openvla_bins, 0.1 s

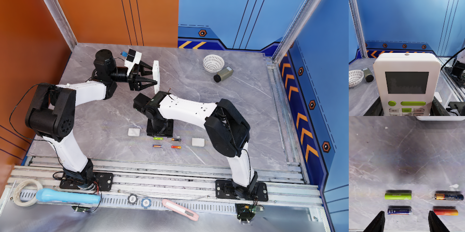R -57 81 867, -2 49 87, 100 5 -1, 55. L -76 -150 775, 100 7 -2, -7 84 -53, 54. Camera 842, 1 -50 -86

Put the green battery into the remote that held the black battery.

126 128 128 128 128 128 154 128 128 128 128 128 128 35
